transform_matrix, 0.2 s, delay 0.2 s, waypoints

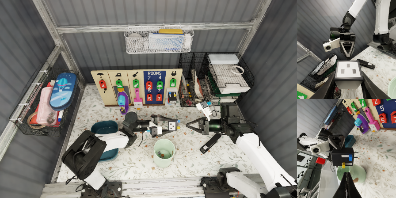R 223 -137 251, 22 93 -29, 59 -36 -72, 0. L 226 -48 250, -7 -99 9, -76 0 -65, 48. Camera -112 57 900, 61 -1 -79, -4 -100 -2
right matrix: 0.775 0.593 0.219 0.223 0.014 -0.362 0.932 -0.137 0.632 -0.719 -0.289 0.251; gripper: 0.000
left matrix: -0.644 -0.761 -0.072 0.226 0.115 -0.002 -0.993 -0.048 0.756 -0.648 0.089 0.250; gripper: 0.048

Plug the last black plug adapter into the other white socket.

right matrix: 0.958 0.158 0.238 0.258 -0.187 -0.281 0.941 -0.124 0.215 -0.947 -0.239 0.305; gripper: 0.037
left matrix: -0.907 -0.421 0.004 0.250 0.048 -0.112 -0.993 -0.026 0.419 -0.900 0.121 0.286; gripper: 0.003
